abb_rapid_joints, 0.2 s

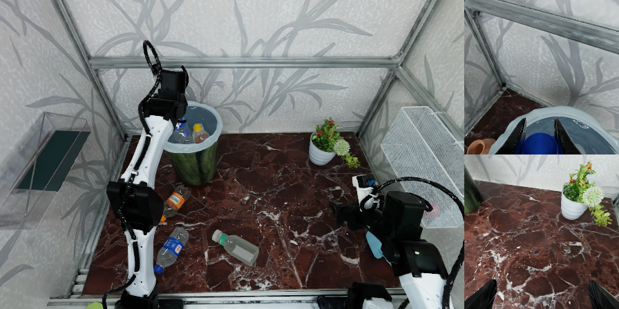R joints -5 36 41 -38 -15 -9, 247 -283 237, 82 18 -54, 21 -98 0, 90. L joints -10 124 137 -43 -30 -23, 588 279 355, 82 37 -43, 44 -89 9, 29. Camera -109 60 886, 64 -1 -77, -1 -100 0
T_ROB_R: MoveAbsJ [-4.7,36.3,40.9,-38.5,-14.6,-9.4], vmax, fine, tool0;
T_ROB_R: g_MoveTo 90.2;
T_ROB_L: MoveAbsJ [-10.2,123.7,136.8,-43.1,-30.3,-22.7], vmax, fine, tool0;
T_ROB_L: g_MoveTo 28.6;

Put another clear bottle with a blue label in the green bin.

T_ROB_R: g_MoveTo 91.2;
T_ROB_L: MoveAbsJ [-10.3,127.1,130.1,-44.4,-27.4,-33.2], vmax, fine, tool0;
T_ROB_L: g_MoveTo 25.0;
